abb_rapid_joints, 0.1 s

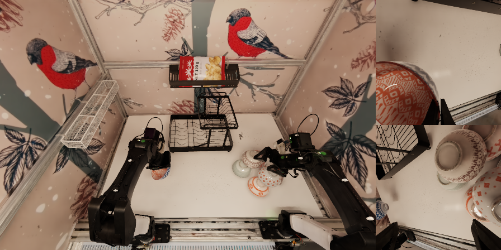R joints -4 61 57 -62 -29 29, 237 -236 185, 37 47 -80, -32 -74 -59, 88. L joints -8 77 66 -65 21 -12, 257 211 154, 15 -36 -92, 0 -93 36, 4. Camera -107 112 855, 66 -1 -75, -3 -100 -2
T_ROB_R: MoveAbsJ [-3.9,61.1,56.9,-61.5,-29.3,28.8], vmax, fine, tool0;
T_ROB_R: g_MoveTo 88.0;
T_ROB_L: MoveAbsJ [-7.8,77.4,65.8,-65.1,20.8,-11.9], vmax, fine, tool0;
T_ROB_L: g_MoveTo 4.3;

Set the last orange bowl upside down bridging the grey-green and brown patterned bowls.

T_ROB_R: MoveAbsJ [-2.6,58.9,53.3,-54.3,-37.8,36.2], vmax, fine, tool0;
T_ROB_R: g_MoveTo 88.4;
T_ROB_L: MoveAbsJ [-11.9,75.7,67.8,-60.6,30.6,-20.4], vmax, fine, tool0;
T_ROB_L: g_MoveTo 0.0;
